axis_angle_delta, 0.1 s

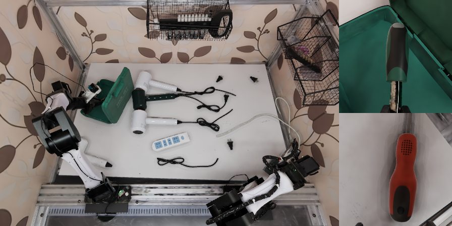R 93 -423 70, 33 -25 -91, -65 -76 -2, 52. L 435 393 84, 46 -57 -68, -81 -59 -5, 10. Camera -91 20 946, 47 1 -88, 0 -100 -2

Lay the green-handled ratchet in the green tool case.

right position: -0.7 -0.6 0.3; rotation: 0.02 0.64 -0.77 3.3; gripper: 5.3
left position: -0.3 -0.8 -1.7; rotation: -0.86 0.47 -0.22 2.3; gripper: 0.0
